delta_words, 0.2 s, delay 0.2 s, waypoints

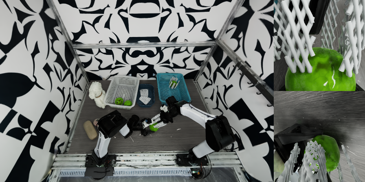R 163 818 367, -57 82 -9, 82 55 -13, 7. L 117 884 350, 93 35 12, 14 -1 -99, 70. Camera 907, 0 78 63, 100 0 0

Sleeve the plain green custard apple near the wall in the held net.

R left 1 down 1 tipnear 3 cw 4 open 1 L away 1 ccw 1 close 11
